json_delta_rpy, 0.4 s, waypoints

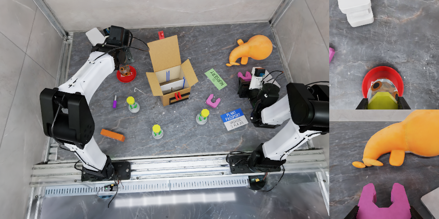R 377 -337 49, 93 0 -36, 0 -100 0, 53. L 463 234 138, 54 17 -83, 34 -94 3, 31. Camera -21 53 804, 34 0 -94, -5 -100 -2

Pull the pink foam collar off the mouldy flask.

{"right": {"position": {"x": 2.3, "y": 0.2, "z": -13.9}, "rotation": {"roll": -0.3, "pitch": -0.6, "yaw": 0.1}, "grip": 0.12}, "left": {"position": {"x": -0.3, "y": 1.0, "z": -24.1}, "rotation": {"roll": -0.4, "pitch": 0.2, "yaw": 0.0}, "grip": 0.00}}
